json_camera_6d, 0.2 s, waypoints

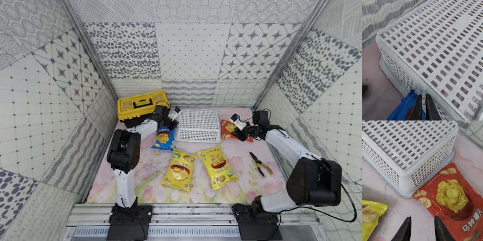R 327 68 792, -35 9 93, 73 -59 33, 30. L -31 14 887, 57 3 82, 65 59 -48, 8. Camera 799, 0 -63 -78
{"right": {"position": [0.327, 0.068, 0.792], "rotation": [-0.583, -0.800, -0.140, 0.735, -0.593, 0.330], "gripper": 0.030}, "left": {"position": [-0.031, 0.014, 0.887], "rotation": [0.499, -0.806, -0.319, 0.650, 0.591, -0.477], "gripper": 0.008}}

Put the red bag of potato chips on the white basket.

{"right": {"position": [0.324, 0.107, 0.808], "rotation": [-0.467, -0.884, 0.027, 0.839, -0.433, 0.330], "gripper": 0.021}, "left": {"position": [-0.031, 0.014, 0.886], "rotation": [0.504, -0.807, -0.308, 0.648, 0.589, -0.482], "gripper": 0.008}}
